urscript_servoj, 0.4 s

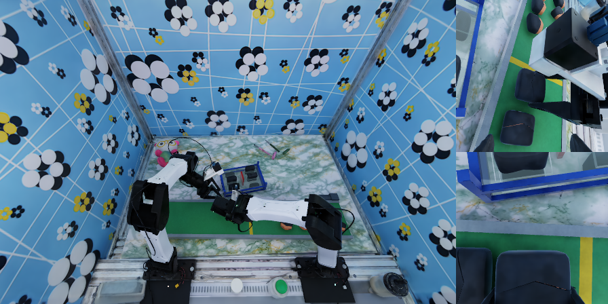R joints 68 110 78 -49 27 63, 220 24 75, 47 -4 -88, 2 -100 5, 52. L joints -10 103 74 -69 56 59, 268 111 146, -25 -79 -56, -82 -13 55, 65. Camera -112 64 893, 63 0 -77, -1 -100 -1
servoj([1.1850, 1.9228, 1.3693, -0.8517, 0.4702, 1.0938]) # right
rq_move(112) # right
servoj([-0.1819, 1.7963, 1.2925, -1.2046, 0.9804, 1.0347]) # left
rq_move(76) # left

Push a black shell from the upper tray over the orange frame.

servoj([1.1893, 1.9507, 1.3223, -0.8161, 0.5214, 1.1056]) # right
rq_move(149) # right
servoj([-0.1708, 1.7468, 1.2350, -1.2448, 0.9337, 1.1958]) # left
rq_move(73) # left
